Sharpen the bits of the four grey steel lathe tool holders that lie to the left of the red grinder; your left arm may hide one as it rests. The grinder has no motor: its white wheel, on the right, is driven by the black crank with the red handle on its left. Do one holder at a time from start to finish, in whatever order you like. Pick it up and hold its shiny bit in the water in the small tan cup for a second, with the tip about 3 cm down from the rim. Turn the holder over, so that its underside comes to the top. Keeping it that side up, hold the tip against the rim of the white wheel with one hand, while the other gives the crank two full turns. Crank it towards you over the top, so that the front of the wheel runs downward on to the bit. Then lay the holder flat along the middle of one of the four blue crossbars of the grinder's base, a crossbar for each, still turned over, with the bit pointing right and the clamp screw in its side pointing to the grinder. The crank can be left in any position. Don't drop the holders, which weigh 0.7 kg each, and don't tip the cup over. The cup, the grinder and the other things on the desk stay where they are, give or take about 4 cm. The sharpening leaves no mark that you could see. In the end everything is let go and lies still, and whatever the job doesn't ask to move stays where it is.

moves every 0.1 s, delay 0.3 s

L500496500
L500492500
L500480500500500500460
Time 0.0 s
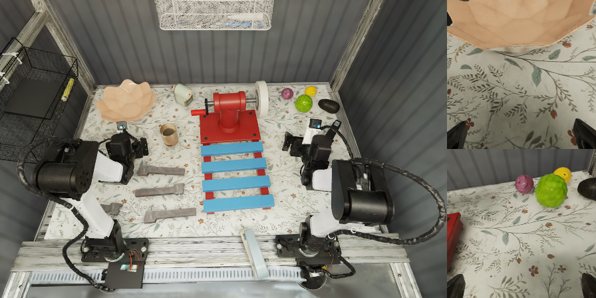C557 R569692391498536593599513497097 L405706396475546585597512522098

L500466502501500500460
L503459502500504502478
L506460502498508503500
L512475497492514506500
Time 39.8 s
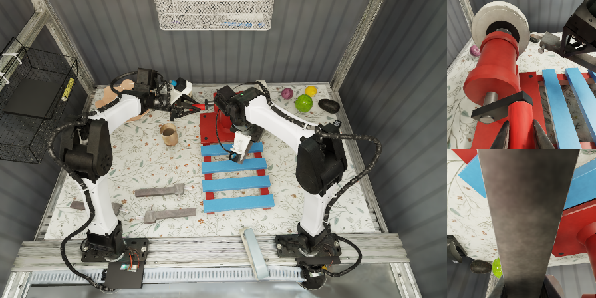C557 R525679381529589535414508550025 L478669402594532510508509401022

L497533497494497502490
L496537505493497502490
L494541515491497502490
L493544526492497502490
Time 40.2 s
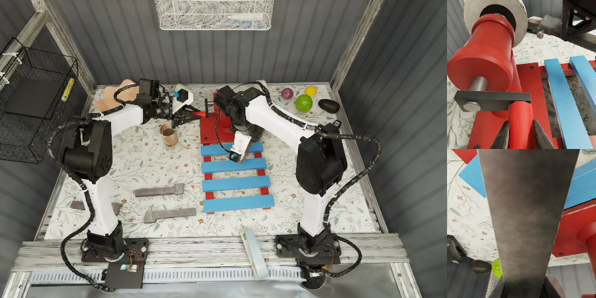C557 R525679381529589535414508550025 L478675401594532514508517402022

L493533533493497501490
L494523534493498501490
L495517527493498501490
L497505527494499500490
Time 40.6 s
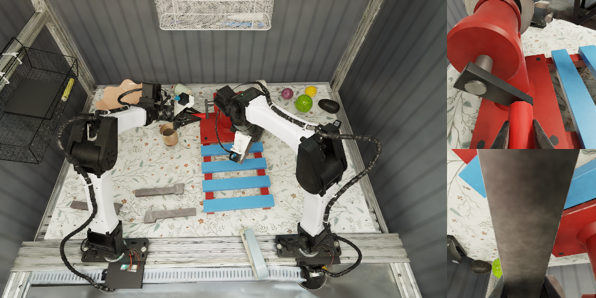C557 R525679381529589535414508550025 L478683406594531514508519402022

L497497528494500500490
L499492523494501500490
L501490514494501500490
L500496505495500500490
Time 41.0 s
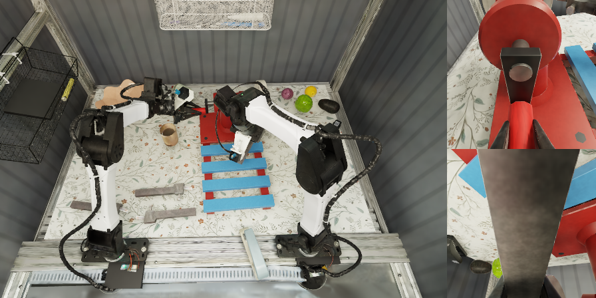C557 R525679381529589535414508550025 L477684415594531513508517402022

L499498503
L499498504
L499498504
L499498503
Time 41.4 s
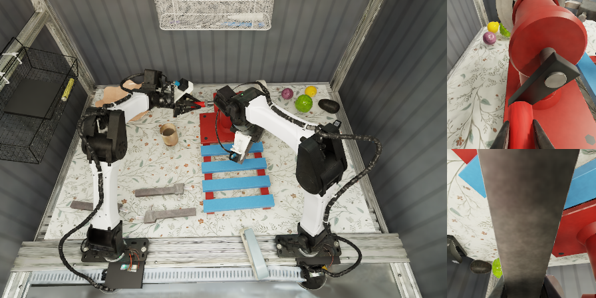C557 R525679381529589535414508550025 L477682420594531512508512401022

L499498503
L499498503
L500498503
L500498503
L500498503
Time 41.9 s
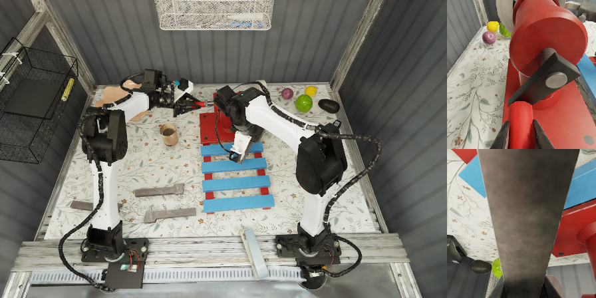C557 R525679381529589535414508550025 L477682420594531511508510401022

L500498503
L500499502
L500499502
L500499502
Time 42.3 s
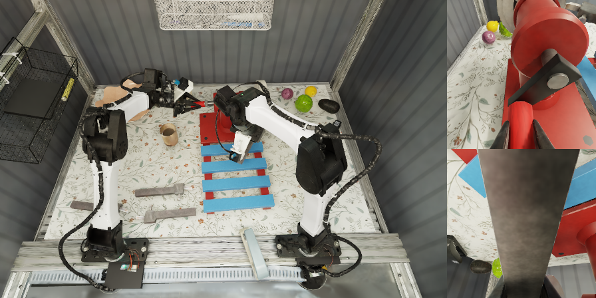C557 R525679381529589535414508550025 L477682420594531511508509401022

L500499502
L500499502
L500499502
hold
R500499498
R500499494
R500500486501502501490 L500499501501500501533
R500500477501504501490 L500499501501500501533
R499501476500511503490 L500500501501500500527
R497502476498517504490 L500502497
R496506480495523506490 L495501494497501500500
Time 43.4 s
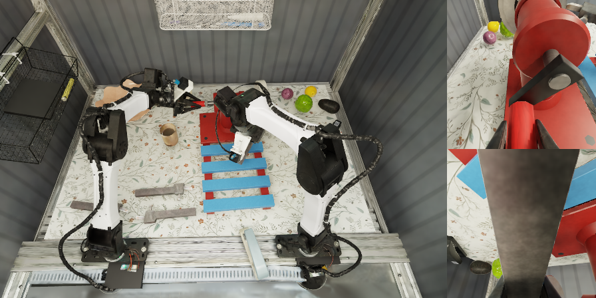C557 R524680381528589536414507551025 L477681421594531512509511401040

R495510484493527506490 L490501493496501500500
R492514487491529506490 L477496490496501500500
R490520486489529506490 L465490488496501500500
R496519481487523504490 L466487489497501499500
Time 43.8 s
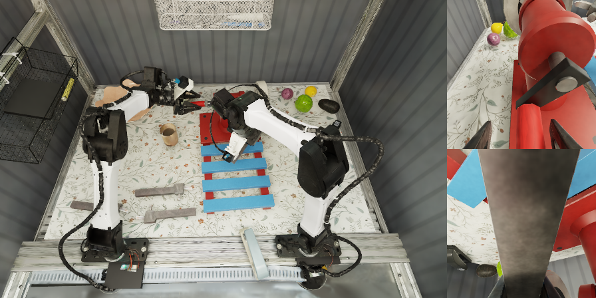C557 R521679381526589538421496561024 L477681422594531513509514401054

R498517478486523504490 L467483479497501502500
R497515478486525505490 L472481467497502505500
R498513478487521504490 L481479467497503505500
R497515479487521504490 L485481459498502508500
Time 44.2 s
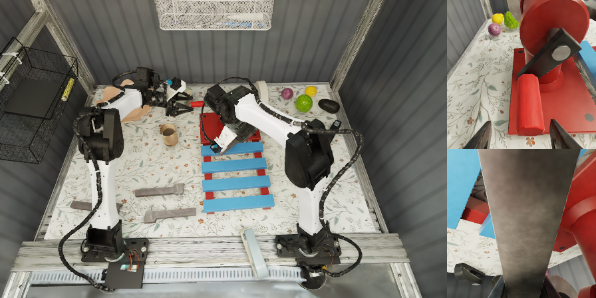C557 R516682385526590534437489577024 L468683422593535514510512401054

R499515478486521503490 L488489452497500512500
R498515479486522503490 L490496449495500514500
R498518479486522504490 L493497449496499515500
R499521477485523504490 L495499449496499515500
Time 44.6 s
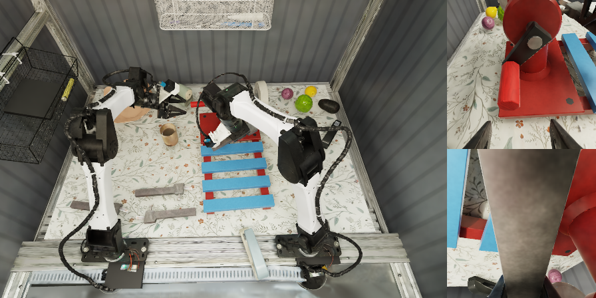C557 R512684387524592530452485586024 L463681414591541512508512401054

R500523477484523504490 L497504445495499516500
R500524476485521503490 L498504446496500516500
R501525475485519503490 L497504447496499517500
R501524474486517503490 L495505447496499517500
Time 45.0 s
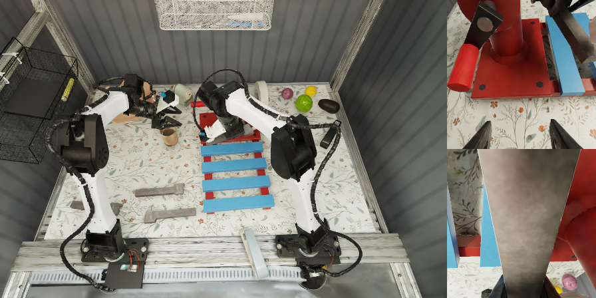C557 R509687389522594525468483593024 L460683401583554512508510401054

R502520475486514502490 L494506446495498517500
R503517474486511501490 L494508446495497517500
R505516472486508499490 L493509446494497516500
R506513472486506499490 L493510447493496517500
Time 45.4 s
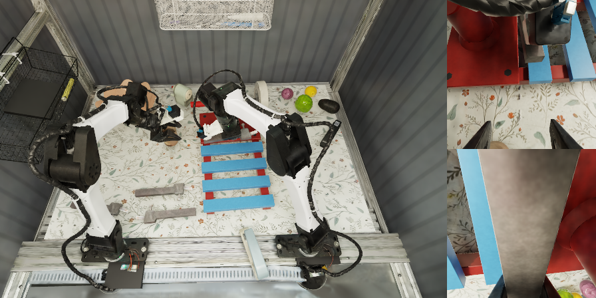C557 R507692390520596521482482597025 L460685386573567511505510401054

R506512471486506498490 L492510447493496517500
R507512470485505498490 L491511446493495517500
R507512470485505498490 L490511445493495517500
R508511471485504497490 L489512445493495518500
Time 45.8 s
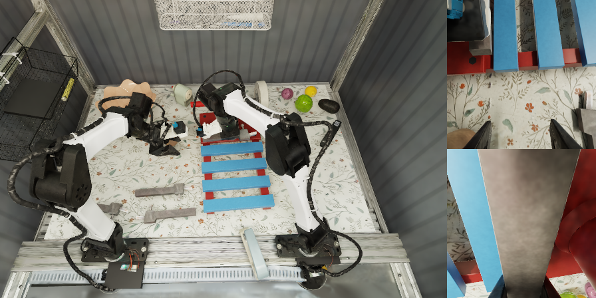C557 R507693391519596521486481597025 L460688372562578510503510401054

R509509474487503496490 L489512446493494518500
R509506479490501496490 L488513446493494518500
R508503484493500497490 L486514446493493519500
R506500489495499497490 L485514447493493519500
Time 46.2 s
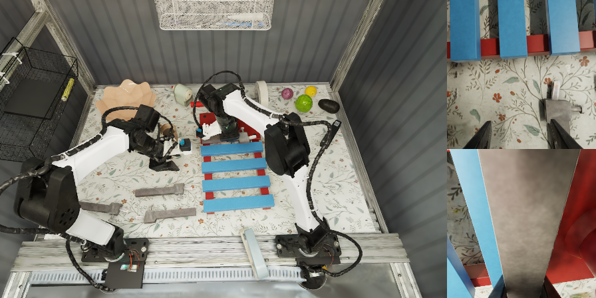C557 R506695388518597515490486599025 L460690358549587508502508400054

R504498494497499498490 L484514448493493519500
R503497497 L483513452493492518500
R501497500 L482512458494492517500
R500497501 L482511465495492515500
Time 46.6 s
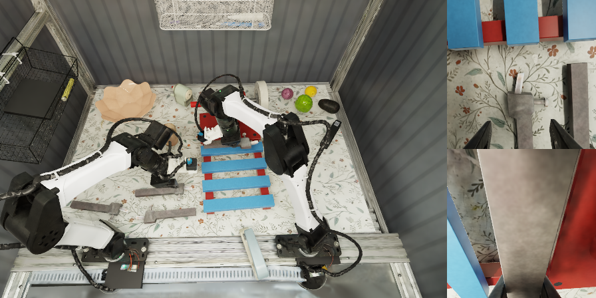C557 R508696384521597508491494599025 L460693343535594506501506400054

R499497502 L482508473496492512500
R500497502 L482507477496493511500
R499497502 L483506479496494510500
R499497502 L484506478496495510500
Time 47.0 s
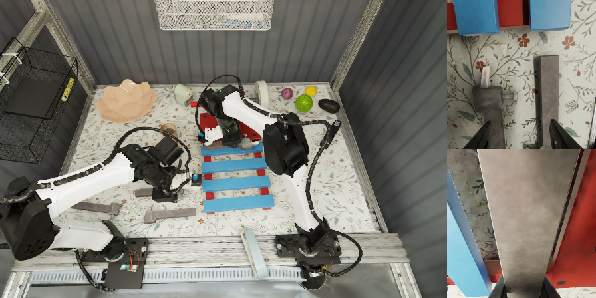C557 R509696384522597507491495599025 L460696332522597504502504400054

R499497502 L483506479496496510500
R499497502 L483506480496496510500
R499498502 L483506481496496510500
R499498501 L483506482496496509500
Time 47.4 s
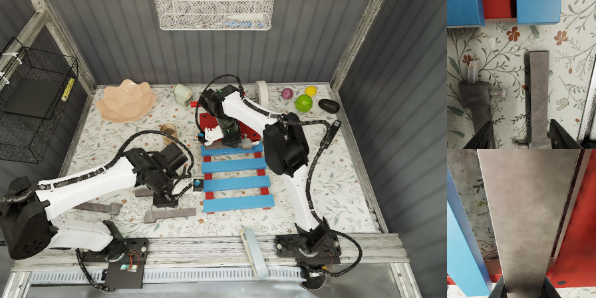C557 R509696384522597507491495599025 L460697329517599504504503400054

L483506484496496508500
L483506485496496508500
L483506487497497507500
L484506488497497507500
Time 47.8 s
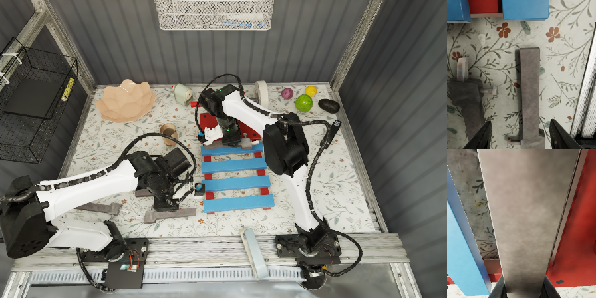C557 R509696384522597507491495599025 L460697326513599504505503400054

L484505489497498506500
L484505490497498506500
L484505490497498506500
L487503491497498505500
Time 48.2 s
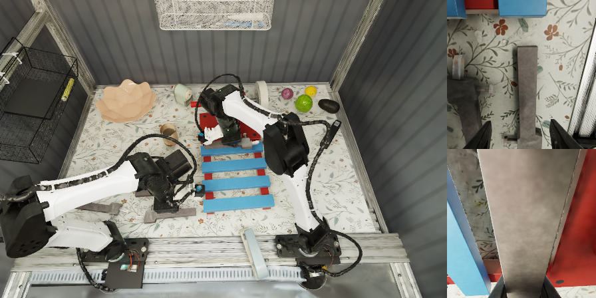C557 R508696384521597507491495599025 L459697325511599504506503400054

L492500494498499503500
L496499497
L498499499
hold
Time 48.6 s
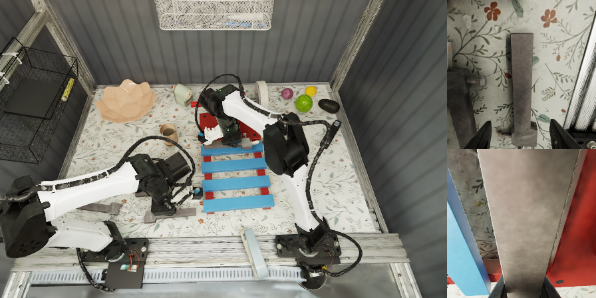C557 R508696384521597507491495599025 L456699323507600501508501400054

hold
hold
hold
R501502500
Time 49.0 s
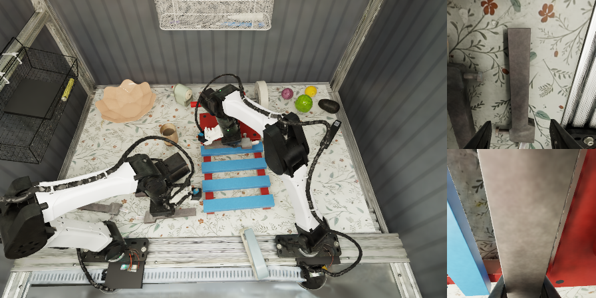C557 R508696384521597507491495599025 L455698322506600501508500400054

R501503500
R500508501
R500511500
R500513500
R501515499
R502516498
R501517499
R501514499
R501513499
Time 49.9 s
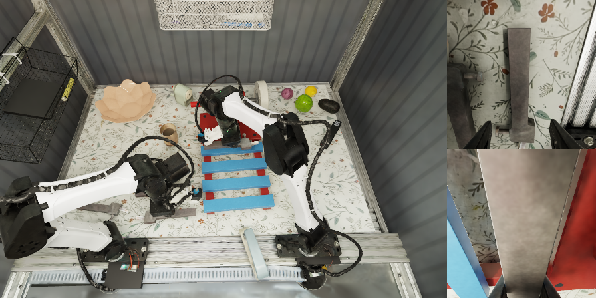C557 R508697384521597508491494599025 L455698322506600501508500400054

R501513498
R502513498
R502511497
R502509498
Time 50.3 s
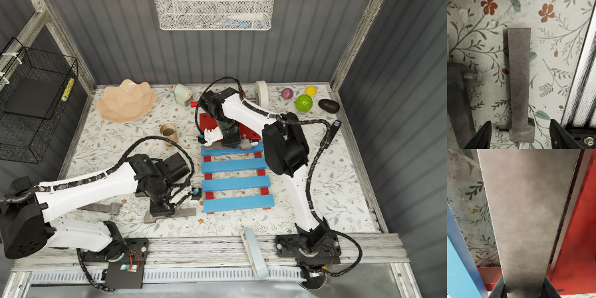C557 R508699385521597508491493599025 L455698322506600501508500400054

R502509498
R502509497
R502508498
R501505499
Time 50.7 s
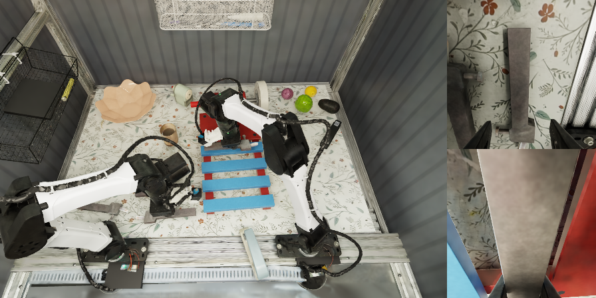C557 R508700385521597508490493599025 L455698322506600501508500400054

R500503500
R500502500
R500502499
R501502499
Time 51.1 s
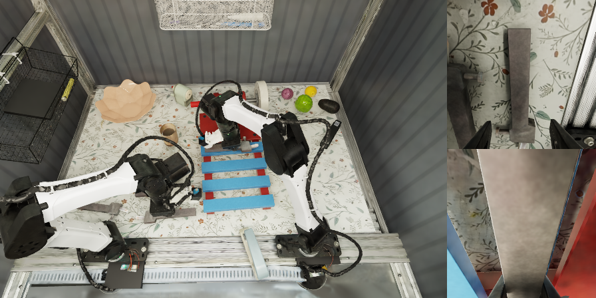C557 R508701384521597508490494599025 L455698322506600501508500400054

hold
R501501499500500499526 L500504500
R500501499500500499526 L501507500
R500500499500500500522 L501516500
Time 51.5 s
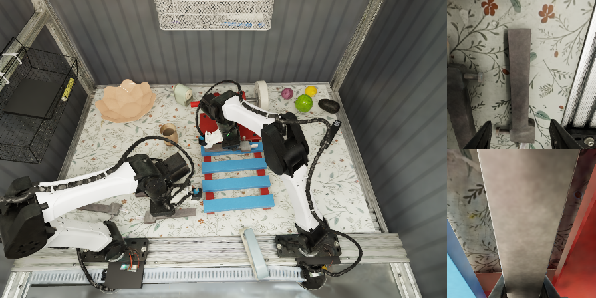C557 R508701384521597508490494599025 L455698322506600501508500400054

R499499498 L502523501
R499489498499501502500 L502531501
R498479498499500504500 L504534503
R497466498498500509500 L506528504502500497500
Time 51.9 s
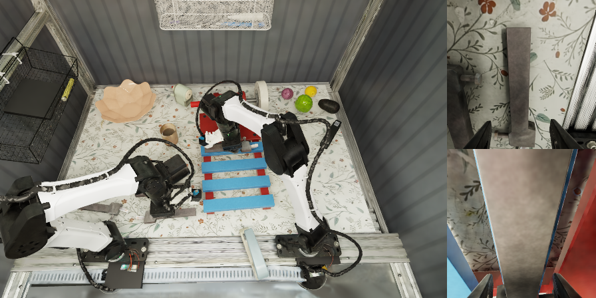C557 R509701385522597509490493599049 L455701322506600500508500400054

R497460498498500513500 L507519506502500497500
R498460497497499514500 L508512506503500496500
R498470495497499512500 L507508505502500497500
R496478494496498512500 L504506503
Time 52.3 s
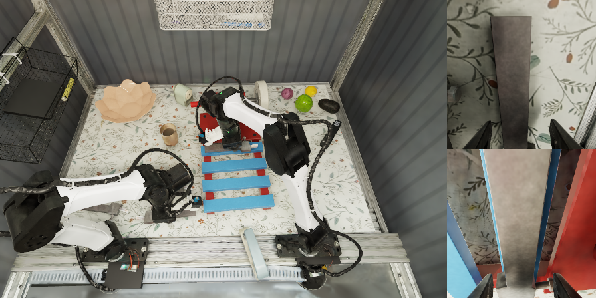C557 R509696385520598510490492599049 L453712321504600499508499400054

R495484493495498511500 L503503502
R494485495496498512500 L503502502
R494485497497499511500 L501502500
R493485497498499511500 L501502500
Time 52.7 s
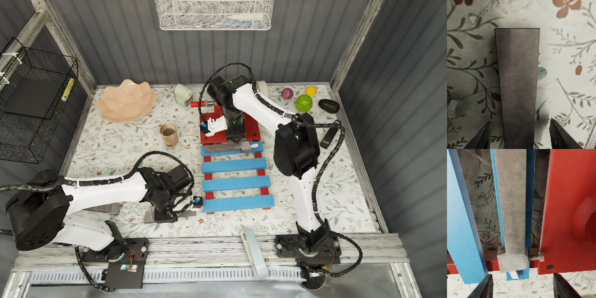C557 R510687385509599509491491599049 L455714322507600501507501400054

R493485497498499510500 L500502500
R493488498498499509500
R493488498498499510500
R493488498498499511500
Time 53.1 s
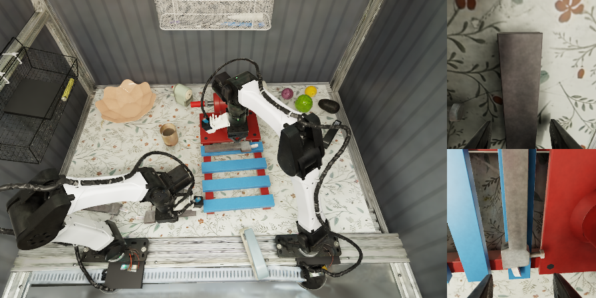C557 R510683385502600507491493599049 L455714323507600501507501400054

R494489498499499509500
R494491498499499507500
R493495498499499506500
R493498499499499505500
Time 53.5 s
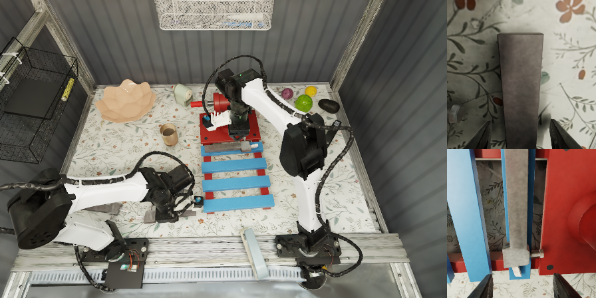C557 R510681385497600506491493599049 L456715323507600501507501400054

R494498499499500505500
R494498499499500504500
R495498500499500504500
R496498500
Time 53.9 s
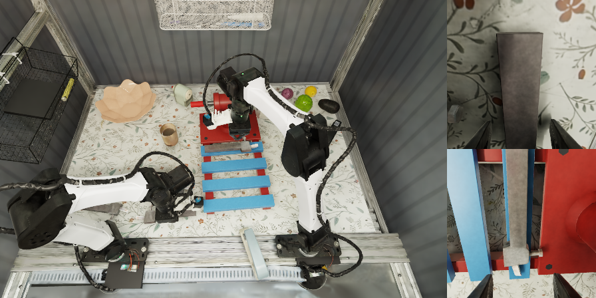C557 R509680384495600506491493599049 L455715323507600501507501400054

R498498501
R499498502
R499498501
hold
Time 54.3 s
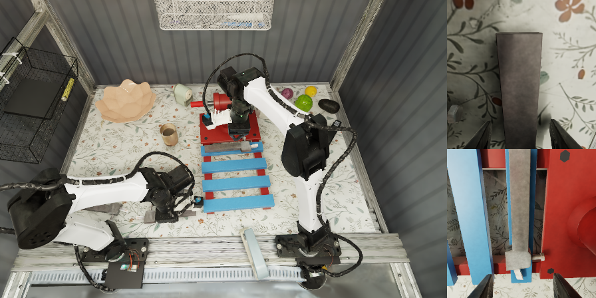C557 R508680384492600505491494599049 L455715322507600501507501400054

hold
hold
hold
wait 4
R499499499501499502500 L500500500500500500460
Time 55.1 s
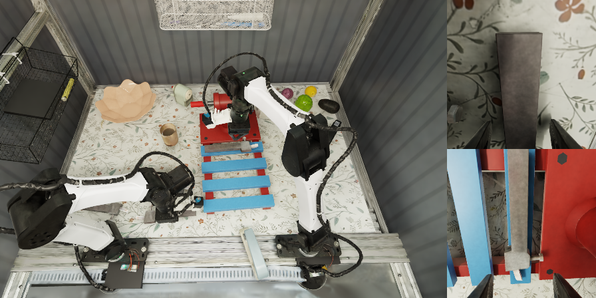C557 R508679384491599505491494599049 L455715322507600501507501400054

R498499498501497504500 L500500500500500500460
R496497495502494511500 L500496501500500500465
R495498491501491516500 L500493501500500499477
R493498490501489520500 L501483503501500498477
R488495491502488524500 L500473504502500497477
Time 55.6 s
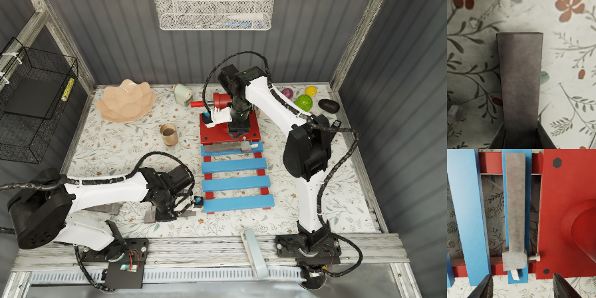C557 R507677384487599508490491599049 L455715322507600501507501400024

R483494491503487526500 L502462506503500495490
R481494490503486527500 L504452509505499494490
R481494490503486526500 L507445514507497490490
R481493491503486526500 L506442517509495487490
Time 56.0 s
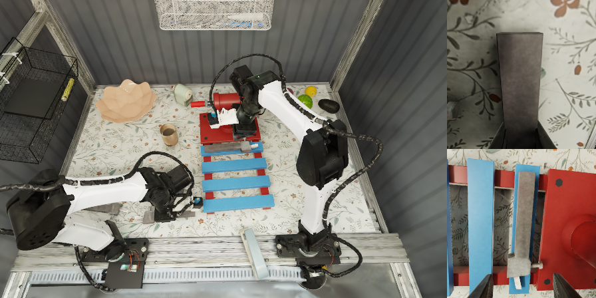C557 R508675380469595508483487598049 L454713322506600500507499400025

R484496493502489520500 L503451515508495489490
R485496494501490519513 L502453520509495488490
R486497493501491518513 L503453525509495487490
R488497491501491518507 L505447533511494484490
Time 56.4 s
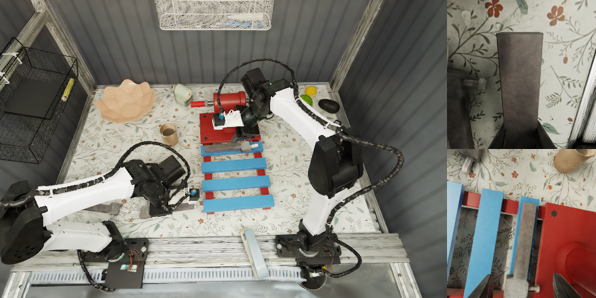C557 R505672377447585507477478595049 L455701324513599504510503401024

R491498493500492514500 L508450530512496485490
R491496494500492514500 L510449532513498484490
R491497493500492514500 L509448534513498484490
R491499491500492515500 L508444539514497483490
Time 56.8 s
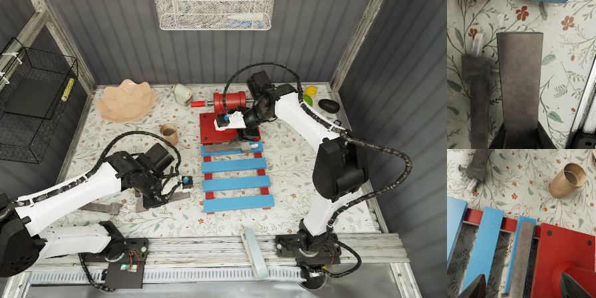C557 R502670375434575504473471592061 L453693329520598509518506402024

R493500492499494513500 L510448536514498484490
R492498493500494514500 L511447536515499483490
R492497493500493514500 L511446537515498483490
R492497491500492515500 L510440542516497482490
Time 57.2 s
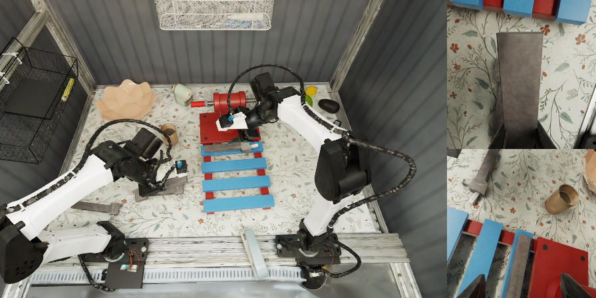C557 R500668374426567501471466589061 L452684337528595515524508403024

R493498493499493513500 L512444538516498484490
R494498492499493514500 L512444540517499482490
R493497491499493515500 L511444542518498481490
R493497489499492517500 L510440550520497480490
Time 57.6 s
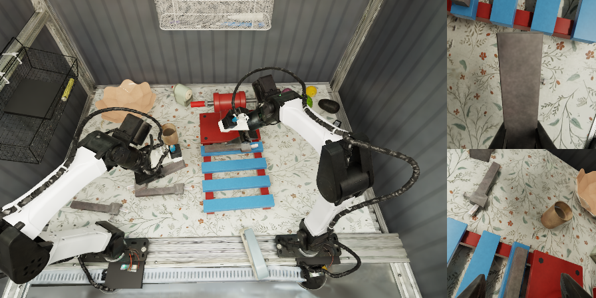C557 R499666373419558499470461587061 L451676345535591521530511405024

R494497491499493514500 L512443544520498482490
R494495492500492515500 L514441549523499480490
R493494491500492517500 L514441553525498478490
R495498491499493514500 L513445547523499481490
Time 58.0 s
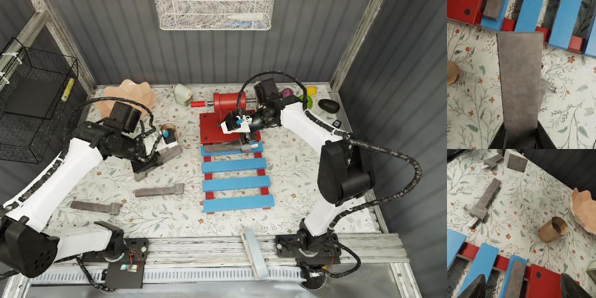C557 R497665371412548494470456585061 L450671352541588525536510407024

R495498491499493513500 L513442550525498481490
R496495493499493514500 L513439554527498479490
R497498493498494512500 L513440548526498480490
R498500492497493512500 L511438555528497479490
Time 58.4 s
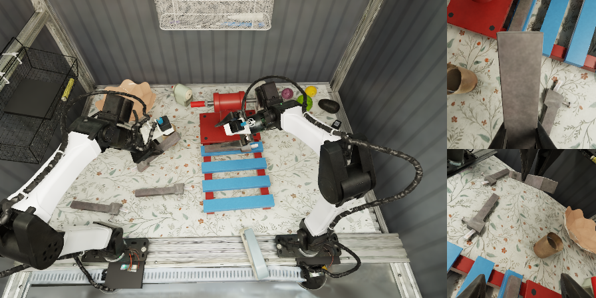C557 R495663369408537490471450582061 L450668360547582531542510410024

R498501494497495509500 L513441544526499482490
R498502494496495509500 L512441545526499482490
R499504495495496507500 L510439551528498480490
R500505496494497505500 L510441544526499482490
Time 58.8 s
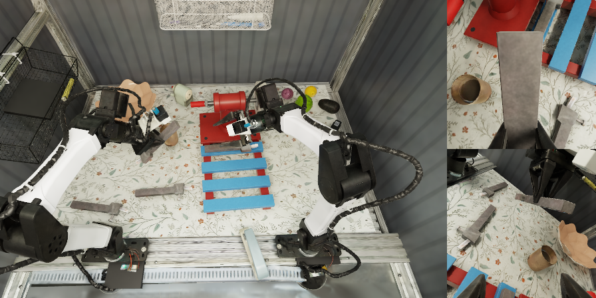C557 R494661368405528486473444578061 L450666369553575539548511413024

R500506496494497504500 L508439551528497480490
R500508496494498503500 L508439549528498481490
R501509496493498502500 L509441541527499483490
R501508498494499501500 L508438543528499483490
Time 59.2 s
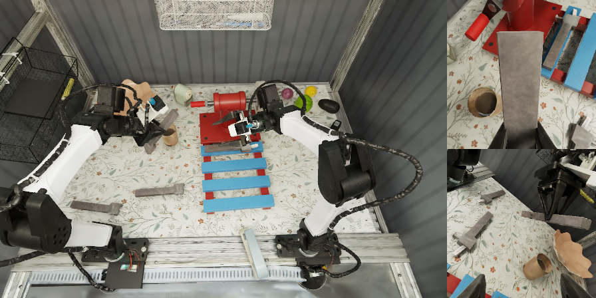C557 R494659367404522484474441576061 L450664378557568546554511417024

R500505500496499501500 L507435543530499482490
R500506501497500500500 L507435538529500484490
R500507500 L506434537529499485490
R500505501 L507433529528501487490
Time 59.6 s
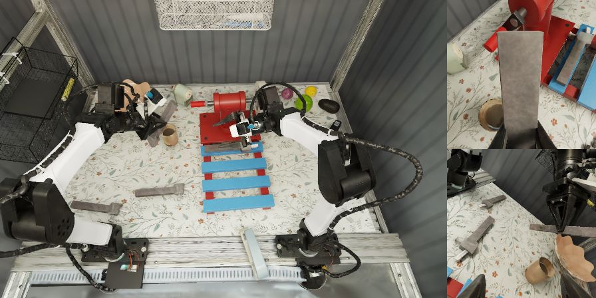C557 R494660366404519482474442578061 L450663386560561552560509421024

R500502501 L507432530529501487490
L506433528528502488490
L505433528529501487490
L505432528530500487490
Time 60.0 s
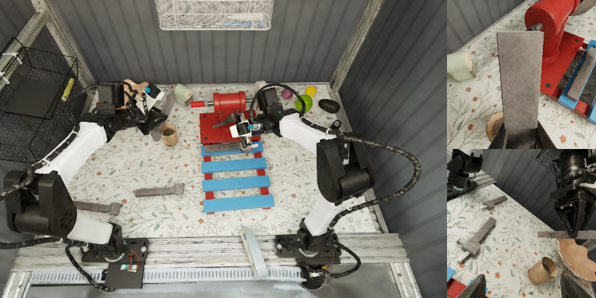C557 R494661366404519481474444579061 L450663392561555557565508424024

L505431527531500487490
L505430523530501489490
L505429520529502491490
L505428517528503492490
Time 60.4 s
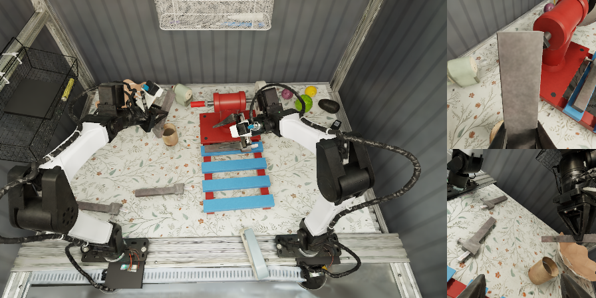C557 R494661366404519482474445579061 L450663395562550561568506427024

L505429515528503493490
L504430518529502492490
L503429521530501490490
L503431522530500490490
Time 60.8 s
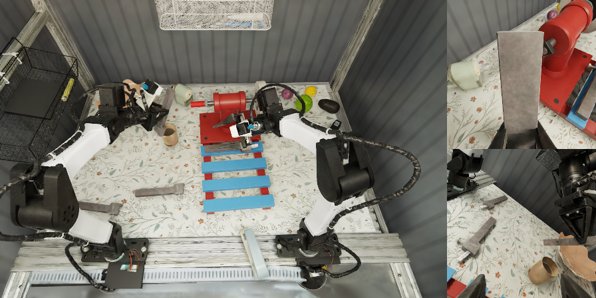C557 R494661366404519482474445579061 L450663397562547563569505428024

L503436520529499489490
L503442518528499489490
L503444515527500491490
L502443513526500494490
